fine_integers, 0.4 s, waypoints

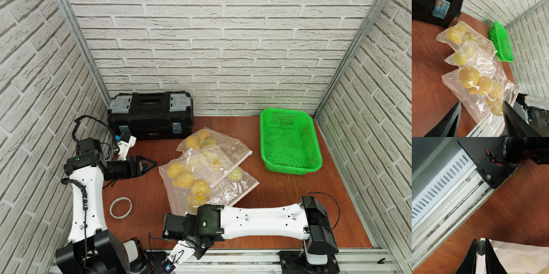R 39 119 134, 5 25 -97, 66 72 22, 11. L 259 261 252, 45 -72 -53, -26 -67 70, 59. Camera -127 67 883, 63 -1 -78, -1 -100 0
3874,11897,13361,-11022,-28746,-3891,1144,25934,26112,25169,22036,-567,6798,5915

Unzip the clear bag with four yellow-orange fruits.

8825,9110,18778,-13205,-26771,-7326,0,22598,19329,24615,20111,-346,4208,5898
